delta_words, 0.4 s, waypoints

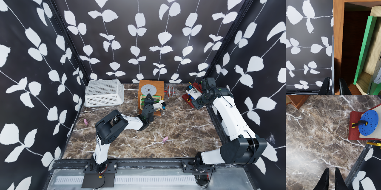R 351 621 449, -1 91 42, 82 -23 52, 12. L 52 654 535, 3 0 100, 0 100 0, 16. Camera 856, 1 77 64, 100 -1 0

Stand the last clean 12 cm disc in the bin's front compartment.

R tipaway 0 close 1 L left 1 up 6 near 2 ccw 1 close 16
